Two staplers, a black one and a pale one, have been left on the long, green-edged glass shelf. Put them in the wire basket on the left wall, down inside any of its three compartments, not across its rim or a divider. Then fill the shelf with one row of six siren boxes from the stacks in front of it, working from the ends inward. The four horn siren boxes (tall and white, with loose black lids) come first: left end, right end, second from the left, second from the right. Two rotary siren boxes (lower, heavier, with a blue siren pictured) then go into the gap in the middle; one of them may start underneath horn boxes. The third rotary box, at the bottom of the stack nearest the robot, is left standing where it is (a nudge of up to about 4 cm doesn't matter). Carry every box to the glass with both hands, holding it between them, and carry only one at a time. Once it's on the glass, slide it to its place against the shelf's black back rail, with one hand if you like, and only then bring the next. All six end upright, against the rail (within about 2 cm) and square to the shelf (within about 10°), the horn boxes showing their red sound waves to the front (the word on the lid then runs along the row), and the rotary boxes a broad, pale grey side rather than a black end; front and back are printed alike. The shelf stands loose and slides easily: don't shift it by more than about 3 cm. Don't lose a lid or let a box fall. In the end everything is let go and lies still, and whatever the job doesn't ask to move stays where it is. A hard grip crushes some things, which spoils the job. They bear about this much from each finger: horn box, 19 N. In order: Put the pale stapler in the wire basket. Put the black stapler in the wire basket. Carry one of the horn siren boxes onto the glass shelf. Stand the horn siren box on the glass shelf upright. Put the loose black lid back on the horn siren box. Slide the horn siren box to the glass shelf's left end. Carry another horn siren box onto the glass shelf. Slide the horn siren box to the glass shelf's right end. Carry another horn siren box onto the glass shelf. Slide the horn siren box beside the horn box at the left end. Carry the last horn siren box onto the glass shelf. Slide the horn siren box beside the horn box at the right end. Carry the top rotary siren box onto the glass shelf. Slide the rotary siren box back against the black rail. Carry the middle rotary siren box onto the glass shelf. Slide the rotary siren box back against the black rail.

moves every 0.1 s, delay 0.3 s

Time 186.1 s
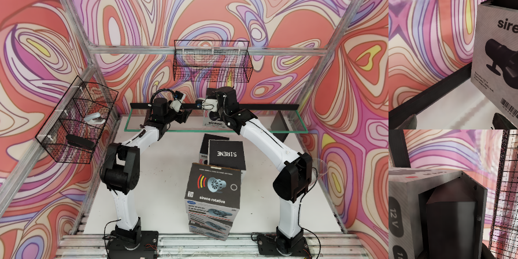C549 R534635418497534594506406534045 L493657425558523578579507439069

R504489455498500499500
R503490459497500498500
R502492472
R504494485
R507499490498503499500
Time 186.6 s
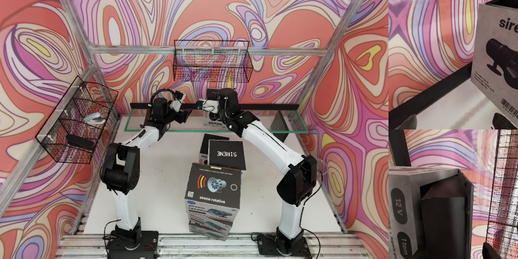C549 R534634413496533594506406533050 L493657425558523578579507439069

R506499490498503500500
R506498490498502500500
R504496491
R503494492
R501495495
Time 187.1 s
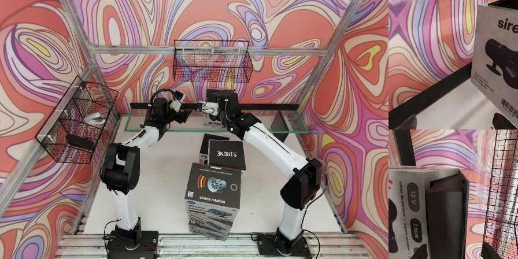C549 R534633410497534594505406534050 L493657425558523578579507439069

R500498498
R499502501
R499503501
R499503502
R499503502
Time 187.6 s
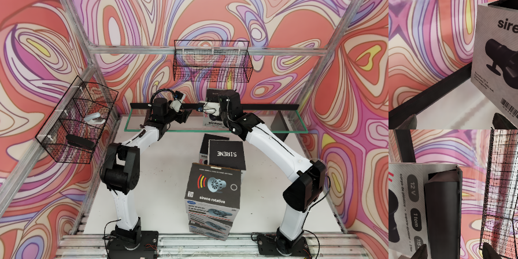C549 R535631407497534594506406534050 L493657425558523578579507439069

R499502502
R499502502
R499502501
R499502501
R499502501
R499502501
R499501501
R499501501
R499501501
R499501501
hold
R499501507
R498502513
R499501519499499500500
R500498521
R505494522
R506493521
R504494516
R504497512
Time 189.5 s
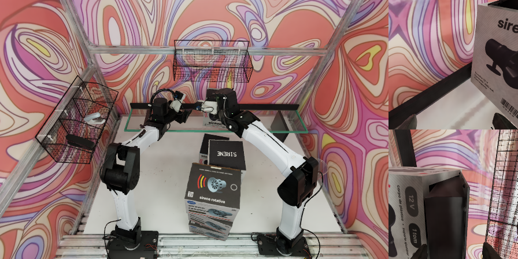C549 R533633412497535593506407536050 L493657425558523578579507439069

R506499506500501499500
R506498503
R505499492
R504499481
R503498471
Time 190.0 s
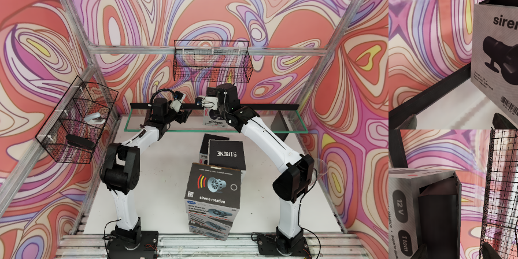C549 R533632416497535594506407535050 L493657425558523578579507439069

R502488465
R502487472
R504484483503502502500
R507486493503502502500
R508488496502503502500
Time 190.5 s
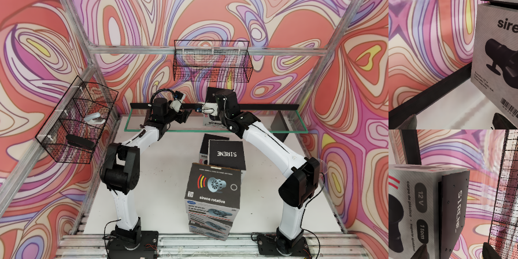C549 R533635409497537593504407537050 L493657425558523578579507439069

R508488496502502502500
R508486496503502502500
R507487496503502502500
R505489496
R502495499
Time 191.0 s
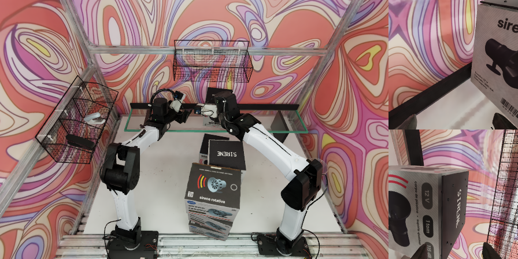C549 R533634407497537593504407537050 L493657425558523578579507439069

hold
R499503502
R499503502
R499503501
R498503501
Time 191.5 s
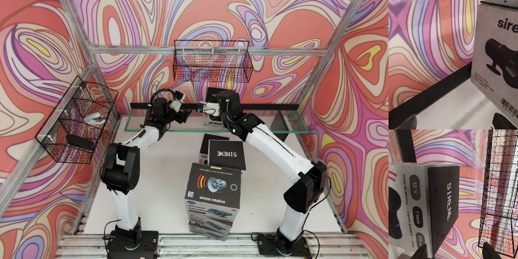C549 R534630406498534594506406534050 L493657425558523578579507439069

R498502501
R499502501
R500502501
R499502501
R499502501
R499502501
R499502501
R499502501
R499502501
R500502501
R499502501
R510510494490503514500 L489502490495482498500
R521518487482507530500 L477505481491463497500
R533519484476513541500 L474502462492454495500
R542513481475518547500 L479488449497452494500
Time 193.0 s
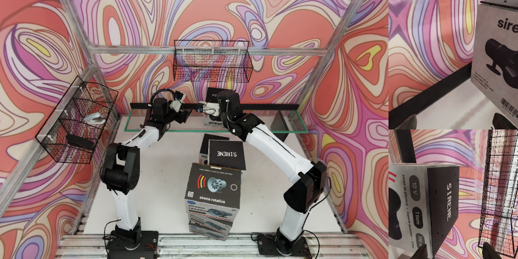C549 R534631406498535594507406535050 L493657426557524579580507441069

R544505481477522550507 L479485445502456494500
R541504482478524551507 L476489447504458495500
R538507485479527550509 L478497457503467498500
R535511488479529549505 L483499466503474500500
R529514491480530548507 L485496480503483500500
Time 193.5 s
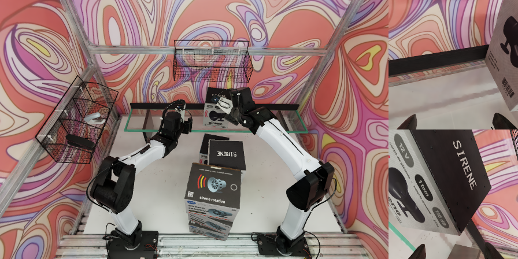C549 R549640405497556583555432548054 L490660408517530594598501481069

R525517495480531548505 L487495488503489500500
R518521501481532548507 L490494493502493500500
R513523506481532548504 L494493495502496499500
R506522509481532548506 L497492495502497499500
R502518512483532549505 L498493495
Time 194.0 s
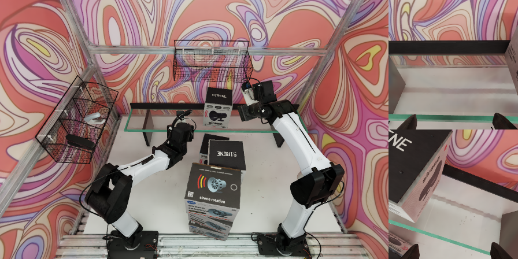C549 R565644405492569572596486524066 L487662399495528596600503505069

R497516514483531549507 L499494496
R493516515482531549500 L500497497
R489514518481530550505
R487514518480529550500 L501502499
R484514517479527550500 L501502500
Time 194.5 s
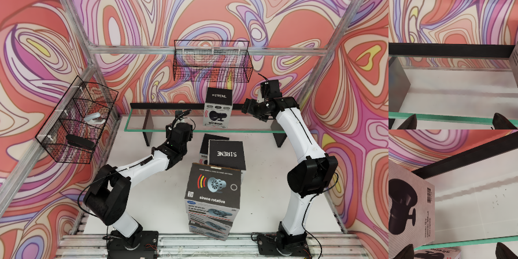C549 R569653412480575563589541479076 L486659398491526596600502508069

R482512519479525549500
R479512521479521546500
R477511522480518543500
R478510519483514536500
R481508515486510529500
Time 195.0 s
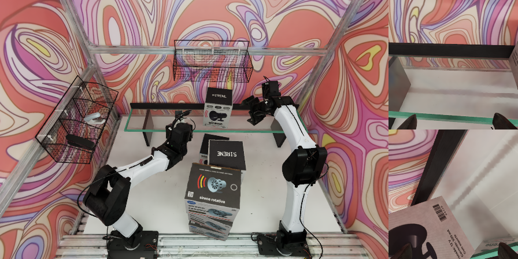C549 R566662420461573556540568439079 L486659397491526596600502509069

R480501510491506520500
R478496506495503514500
R472491502499500509500
R466490501501497506500
R462491499502495505500
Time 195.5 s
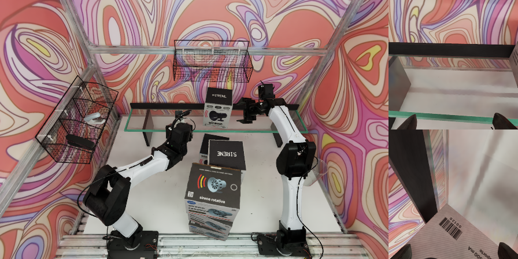C549 R560669428446567551503562422079 L486660397491527596600502509069

R464493499503495505500
R464494498505494507500
R458492498506492508500
R446490494508489509500
R435484491509487510500
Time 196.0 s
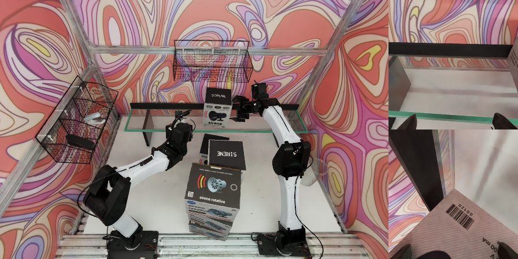C549 R550667430442562553498564423079 L486660397491527596600502509069

R429487490509486510500
R428488490509485510500
R430487492510485510500
R433491494510486510500
R436492494510486509500
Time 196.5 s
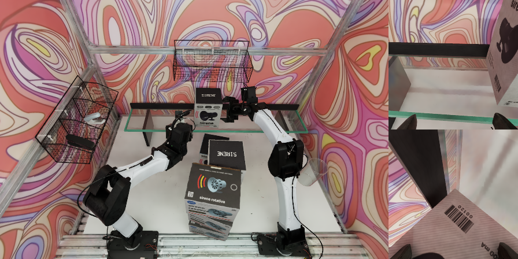C549 R535667431435554554498569428079 L486660397491527596600502509069

R436490494510486509500
R442490492509487508500
R449491491507488507500
R465491490506490505500
R477490491505491504500
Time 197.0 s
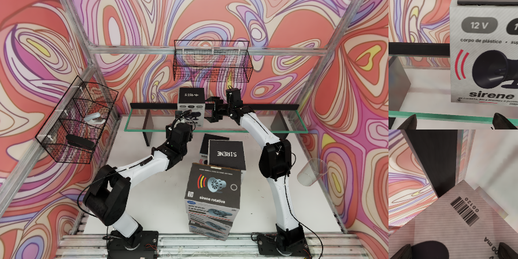C549 R515666431425542552499576435079 L486660397491527596600502508069

R499494493503494501500
R516497494502495500500
R530495483500495497500
R540487470499495495500
R549466454502494494500
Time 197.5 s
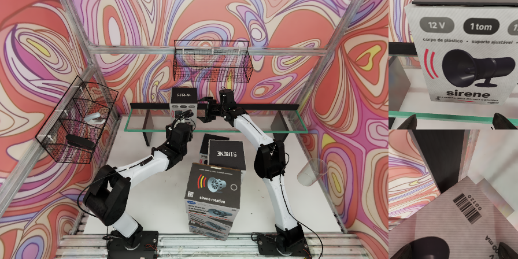C549 R507666431422538549499579438079 L486660397491527596600502508069

R553460441502494493500
R551461431504493492500
R549465426505493492500
R548476425505494492495
R549485426506495492495
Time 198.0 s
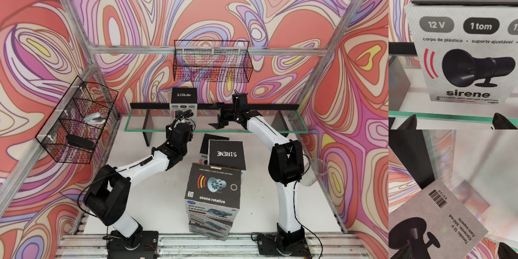C549 R524666418424547546506574433079 L486660397491527596600502508069

R548491426506497492495
R546492425506498493500
R542491423505501496500
R538490422503505499500
R527492418500506505500
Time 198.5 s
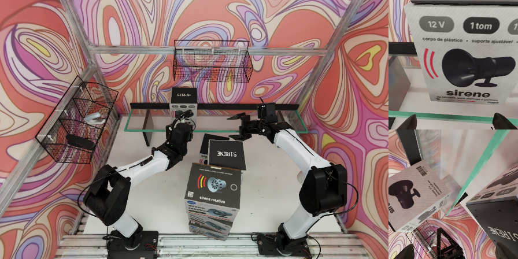C549 R545659390429552547513576436074 L486660397491527596600502508069

R518494417498506509500
R504498422496502512500
R493500429496498514500
R487502445496494513500
R486504456496493511500
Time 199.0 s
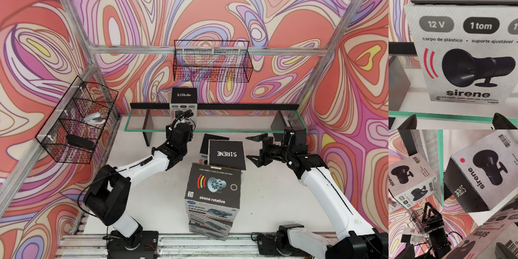C549 R558656359432547557505579439074 L486660397491527596600502508069

R488502472496493507500
R492502482497495504500
R494502490497496502500
R495502491498496502500
R496502491498496501500
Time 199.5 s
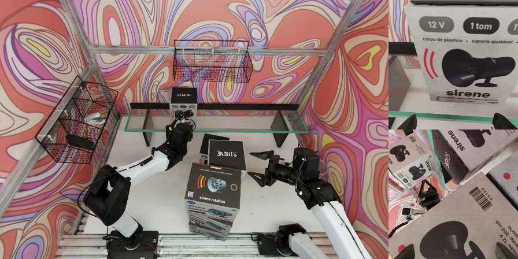C549 R557655342426538556496580440074 L486660397491527596600502508069

R496502491499496501500
R497502492499496501500
R498502494
R498501497
hold
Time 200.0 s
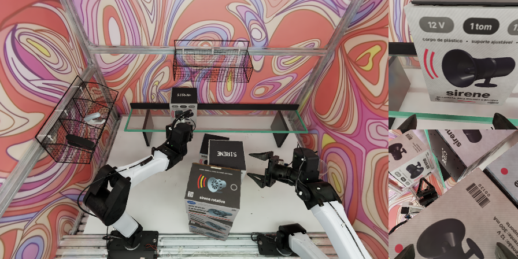C549 R556655341425539554495578438074 L486660397491527596600502508069

hold
hold
L527511497489515502500
L554523494479529504500
L577523492473539502500
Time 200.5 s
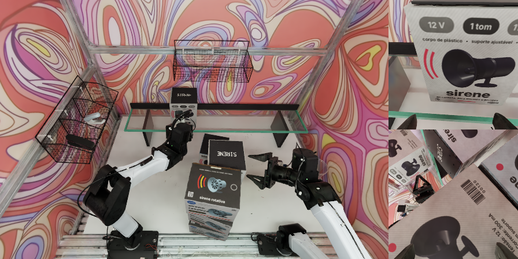C549 R555656340423539551497577437074 L486660397491527596600502508069

L587525488470544501500
L586524492471541500500
L582523496474538499500
L573524513481526498500
L565525528486517498500
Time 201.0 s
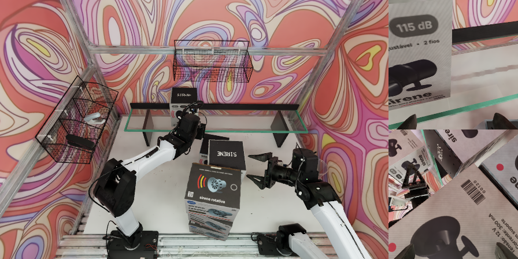C549 R555656340423539551497577437074 L508660400524545586596499474069

L545526548495498498500
L526526561501482498500
L500524559508467501500
L480519557514457504500
L465510543518454509500
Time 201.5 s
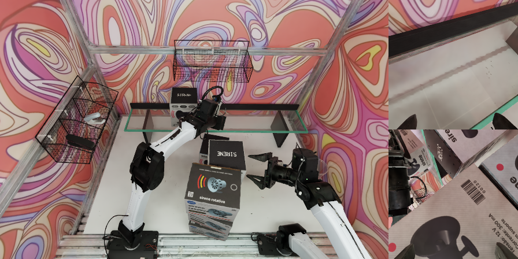C549 R555656340423539551497577437074 L535666415544555571588489454069

L459500535521454511500
L460494522520460511500
L464490513518466510500
L469491507513475507500
L475490505511482504500
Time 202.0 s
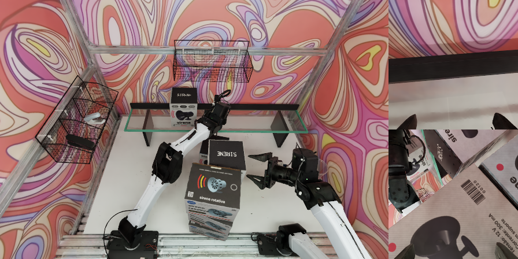C549 R555656340423539551497577437074 L531675434503543590600502496069

L474492505508488502500
L471495507506491501500
L466496505503494501500
L458482506504496499500
L445480506503497500500
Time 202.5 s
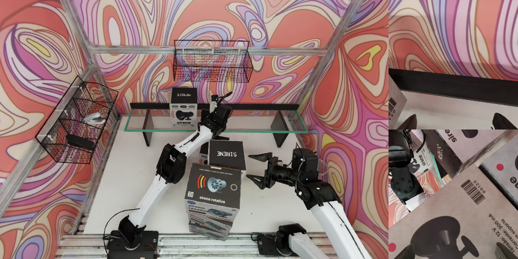C549 R555656340423539551497577437074 L523674437479530593598508520069

L440481506503498500500
L436481506504499499500
L432482508504498499500
L429483508504498499500
L430482508505498499500
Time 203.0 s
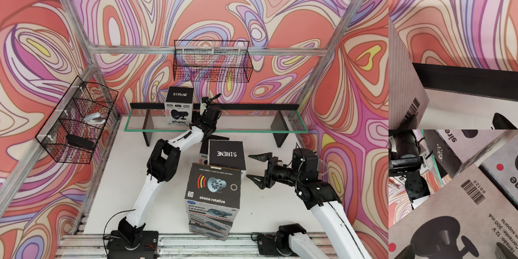C549 R555656340423539551497577437074 L509676438477531592597510521069

L432482506505499499500
L434482505505499499500
L433483504504499499500
L433483504504499500500
L436483503504498500500
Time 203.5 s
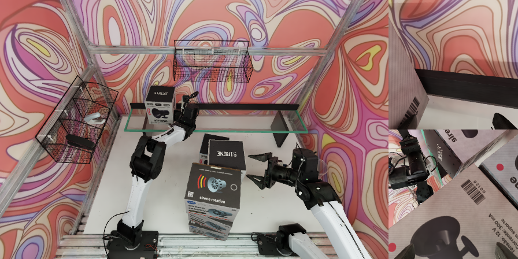C549 R555656340423539551497577437074 L485676440476532592597510522069

L439484502504498500500
L453486499504498500500
L464486498504498500500
L478487496503498499500
L487488496503498499500
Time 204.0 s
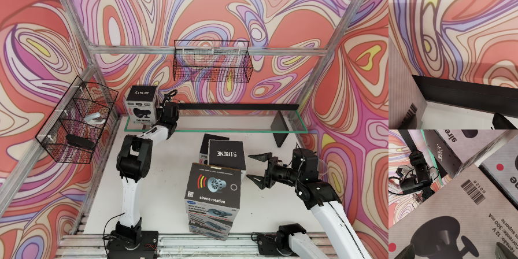C549 R555656340423539551497577437074 L462676442475532591597510523069

L509489493503501496500
L528489491503505492500
L542484473502512482500
L552478455502519473500
L553471437500524463500
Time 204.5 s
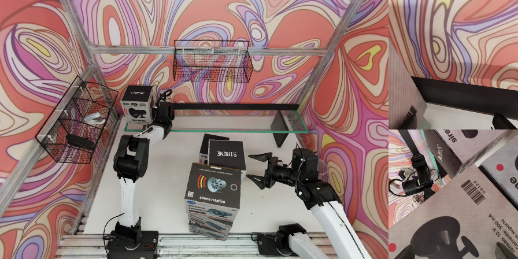C549 R555656340423539551497577437074 L458676442475531592597509523069

L551464430500526455500
L550468426497528451500
L551477424494530449500
L554482422491531450500
L554482419489532451500
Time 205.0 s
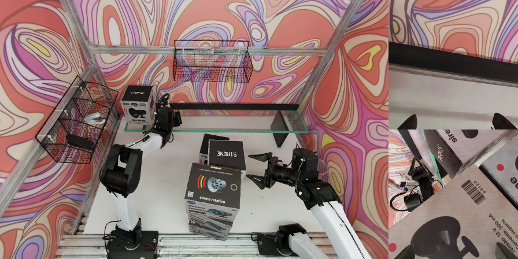C549 R555656340423539551497578437074 L475669423508535593597474501069

L553478416487534453500
L550474414486535455500
L545473412484537459500
L542475410482538463500
L537477409481539468500
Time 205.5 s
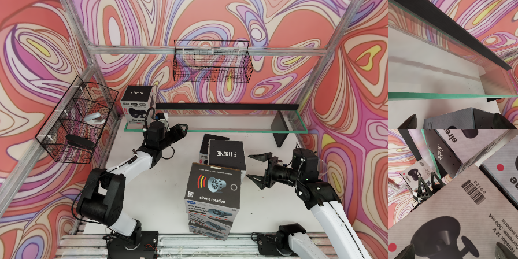C549 R555656340423539551497578437074 L491666394557528577562424481069

L534480408480540473500
L528483415482538479500
L523485421484536483500
L516489437488529488500
L510492449491523492500
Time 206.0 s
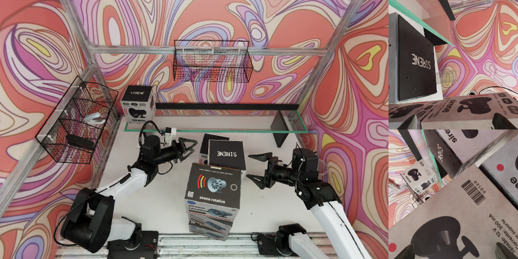C549 R555656340423539551497578437074 L505659363591511539517402486069

L504493467495514495500
L501494478498508497500
L499497486500505498500
L499499489501503499500
L499500491
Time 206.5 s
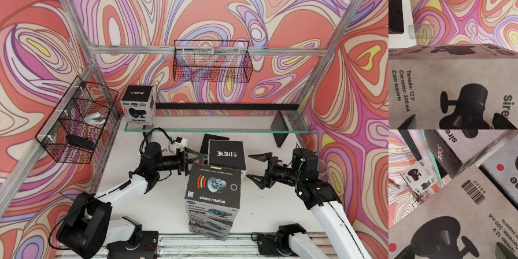C549 R555656340423539551497578437074 L511656345599502510502400499069

L499500492
L499500493
L499500496
L500500498
hold
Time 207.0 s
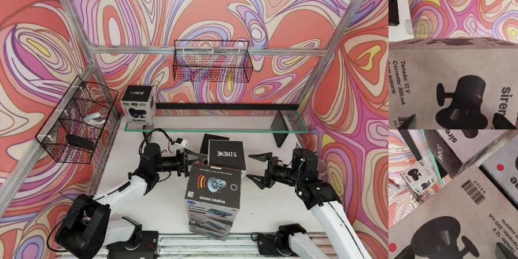C549 R555656340423539551497578437074 L511656343600501508502400499069

hold
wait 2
R494500500 L506500500
R488500500500501500500 L512500499
R485500501 L515500500
R487500504500503500500 L515500505
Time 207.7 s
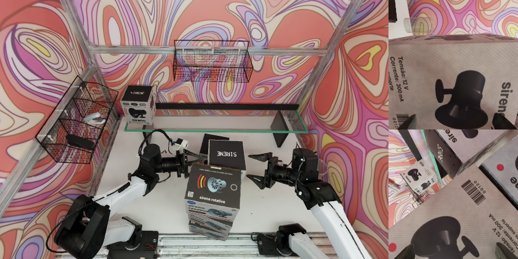C549 R555656340423539551497578437073 L511656342600501506501400498069

R491501504500502501500 L512500507
R492500501500500502500 L509497507500498500500
R489497497502495504500 L509495504500500499500
R484493493503491505500 L510495501500502499500
R481489491505489506500 L511495499500503499500
